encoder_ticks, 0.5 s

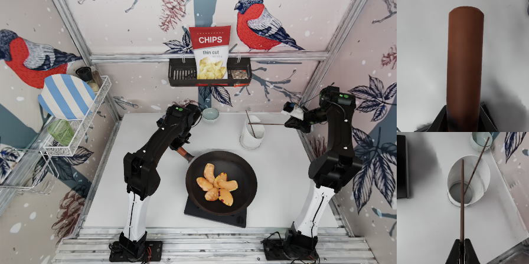R joints -18 124 140 -92 -35 -86, 449 -351 252, 37 49 -79, 91 -36 20, 4. L joints -28 122 126 -91 -21 -80, 392 162 182, 20 29 -94, 80 -60 -2, 31. Camera -119 51 884, 64 0 -77, -1 -100 -1
1846,3457,3640,1001,1649,1069,4,1727,3437,3483,1013,1812,1136,31

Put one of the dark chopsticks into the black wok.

1940,3037,3029,1281,1586,1389,0,1727,3437,3483,1013,1812,1136,25
